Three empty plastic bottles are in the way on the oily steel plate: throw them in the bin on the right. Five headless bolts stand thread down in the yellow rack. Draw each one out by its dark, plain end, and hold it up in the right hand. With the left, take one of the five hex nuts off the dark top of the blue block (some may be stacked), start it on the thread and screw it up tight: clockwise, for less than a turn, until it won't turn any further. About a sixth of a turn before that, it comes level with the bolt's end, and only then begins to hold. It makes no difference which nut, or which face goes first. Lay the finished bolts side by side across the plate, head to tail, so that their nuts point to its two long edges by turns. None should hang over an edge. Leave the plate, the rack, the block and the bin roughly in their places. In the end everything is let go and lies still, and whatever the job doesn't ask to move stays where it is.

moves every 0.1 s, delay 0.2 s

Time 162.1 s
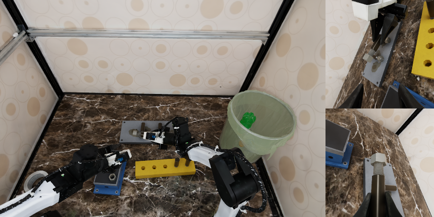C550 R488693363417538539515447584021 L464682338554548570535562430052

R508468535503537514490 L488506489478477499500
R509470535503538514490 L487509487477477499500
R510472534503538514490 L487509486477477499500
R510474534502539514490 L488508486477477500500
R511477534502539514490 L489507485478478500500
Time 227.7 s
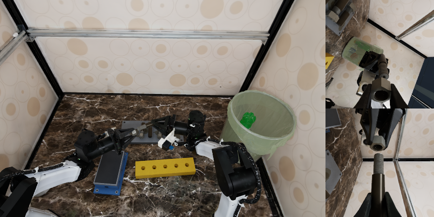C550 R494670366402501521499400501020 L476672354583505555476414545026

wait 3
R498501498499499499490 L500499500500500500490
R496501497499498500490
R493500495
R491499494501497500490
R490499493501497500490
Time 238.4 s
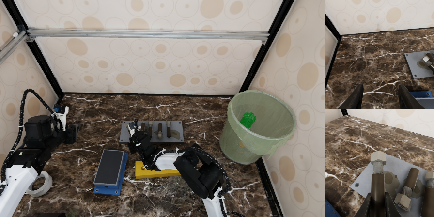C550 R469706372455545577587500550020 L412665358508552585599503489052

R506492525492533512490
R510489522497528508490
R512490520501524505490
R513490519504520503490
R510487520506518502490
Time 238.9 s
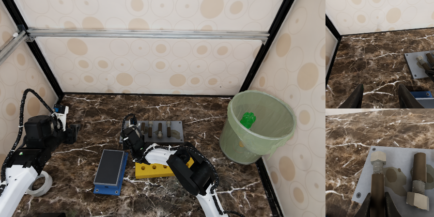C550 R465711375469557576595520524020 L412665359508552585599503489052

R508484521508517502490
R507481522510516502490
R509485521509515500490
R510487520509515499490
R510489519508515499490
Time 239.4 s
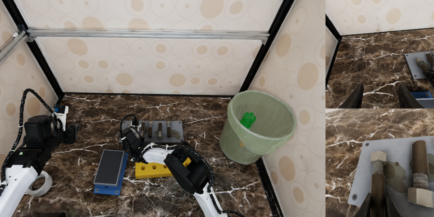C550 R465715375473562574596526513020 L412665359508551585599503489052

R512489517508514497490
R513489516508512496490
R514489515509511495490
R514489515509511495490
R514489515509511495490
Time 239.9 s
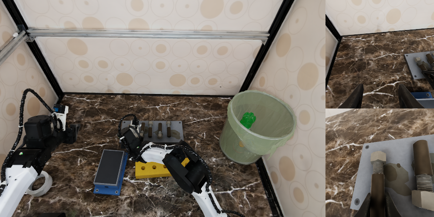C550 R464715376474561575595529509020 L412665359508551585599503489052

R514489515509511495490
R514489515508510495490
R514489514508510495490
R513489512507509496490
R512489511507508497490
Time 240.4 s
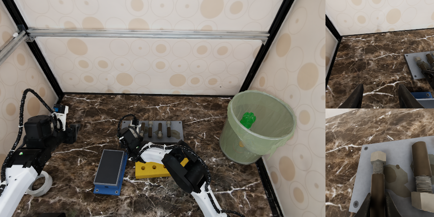C550 R465715377477561576596527507020 L412665359508551585599503489052

R509489509506506498490
R506489508505504499490
R503490506504503500490
R501491504503501501490
R499493503
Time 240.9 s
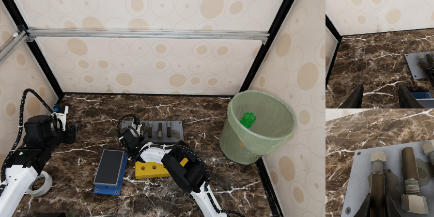C550 R468714379484559579597523503020 L412665359508551585599503489052

R498495502
R498495501
R496497503502500503490
R495500504503500503490
R495502505504499503490
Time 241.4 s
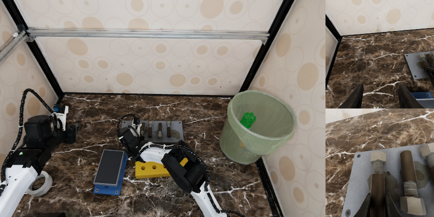C550 R468714379485558580597522502020 L412665359508551585599503489052

R496507504503499502490
R498513502
R500518500
R501520499
R502518498
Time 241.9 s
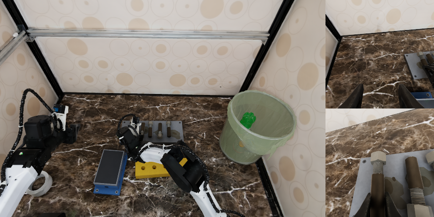C550 R466712381482553583596526504020 L412665359508551585599503489052

R502515497
R503513497
R503512497
R503512497
R503513497
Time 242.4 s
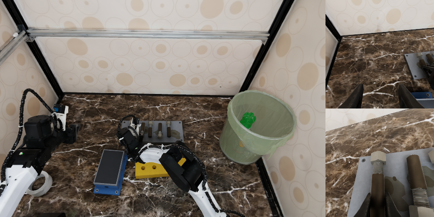C550 R466713381482552583596526504020 L412665359508551585599503489052

R503513497
R504513496
R503511497
R502506498
R500502499
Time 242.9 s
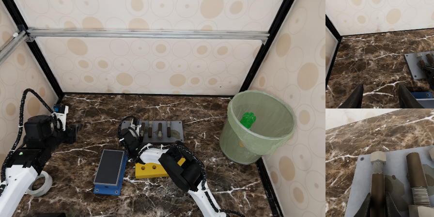C550 R466715381482553583596526504020 L412665359508551585599503489052

R500502499
R500502499499500500514
R500502499499500500513
R501503499499500500510
R503511495495499497500
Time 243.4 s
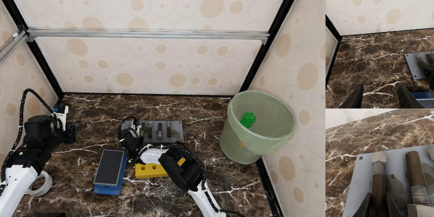C550 R466716381482553583597526504022 L412665359508551585599503489052

R503512494495499496500
R503512494495499496500
R503512494495499496500
R503511495495499496500
R501496495496498498500
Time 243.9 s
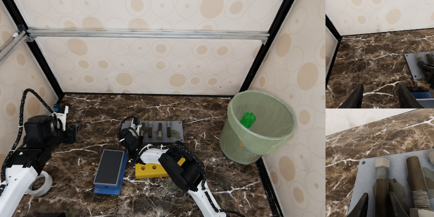C550 R466714382482550585596528504032 L412665359508551585599503489052

R500480496497499499500
R511461495499498499500
R522447492500497499500
R534449491501496498500
R543465489501495495500
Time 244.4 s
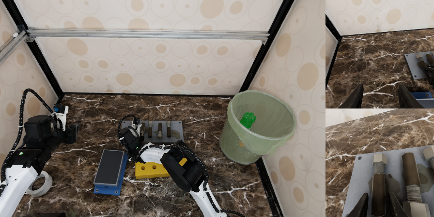C550 R468711380483555582597524504032 L412665359508551585599503489052

R546486487499494492500
R545499485498493491500
R542498484498492491500
R540491485499491493500
R539485486501491494500
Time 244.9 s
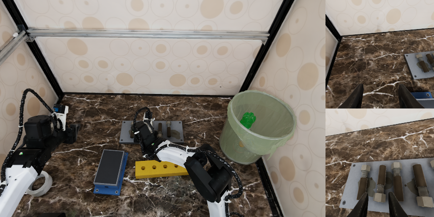C550 R485698377483555582598521507032 L412665359508551585599503489052

R540486486501491494500
R540490485500491493500
R539492485499491492500
R539493484499491492500
R539494483499491492500
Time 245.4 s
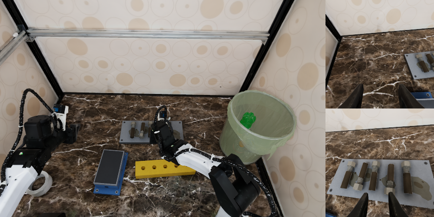C550 R502691372481555581598515513032 L412665359508551585599503489052

R539496483498491492500
R539497483498490492500
R536499483498490492500
R524503485497491493500
R518505486497491494500
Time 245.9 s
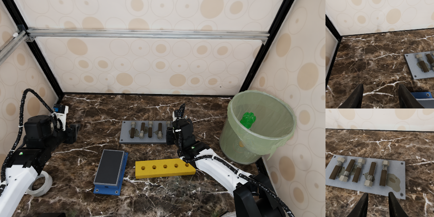C550 R520684368480556581598509518032 L412665359508551585599503489052

R515507488497492494500
R515507487497493495500
R515505489498494496500
R511505490498494496500
R508507491498494497500
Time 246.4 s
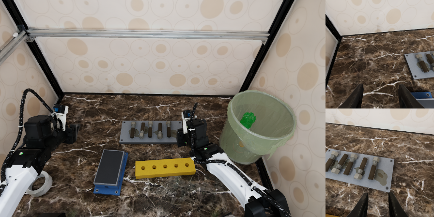C550 R528682365479557579597504522032 L412665359508551585599503489052

R506508491498495497500
R506508491498495497500
R506507491498496497500
R507507492498496498500
R504508493498496498500
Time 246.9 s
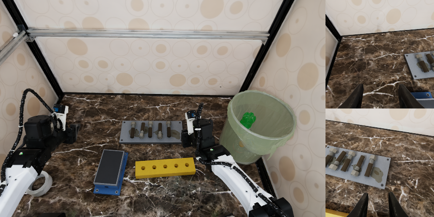C550 R533680363479558579597502525032 L412665359508551585599503489052

R501509494498497499500
R498510494498497499500
R498509495498497499500
R498509495498497499500
R498509495498497499500
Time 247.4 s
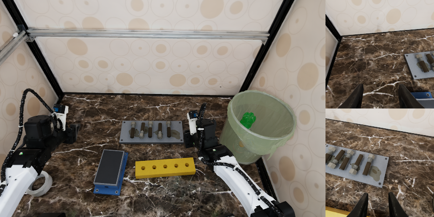C550 R535680363479559578597501526032 L412665359508551585599503489052

R498507496
R499504498
hold
hold
hold
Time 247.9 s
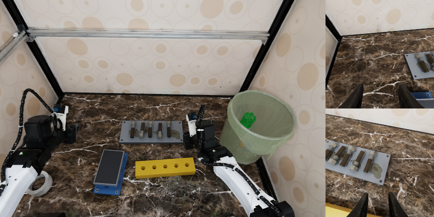C550 R534682361477560576596501528032 L412665359508551585599503489052

hold
hold
hold
hold
hold
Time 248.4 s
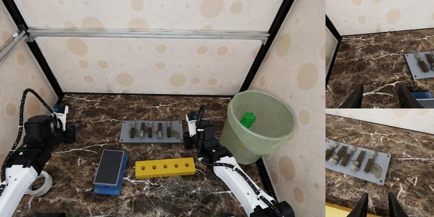C550 R534682361477560576596501529032 L412665359508551585599503489052

hold
hold
hold
hold
hold
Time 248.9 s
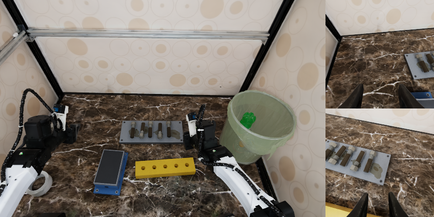C550 R534682361477560576596501529032 L412665359508551585599503489052

hold
hold
hold
hold
hold
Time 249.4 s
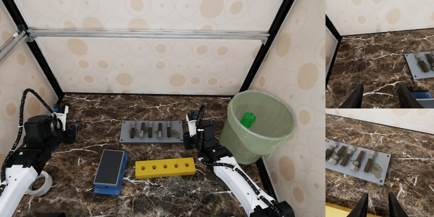C550 R534682361477560576596501529032 L412665359508551585599503489052

done
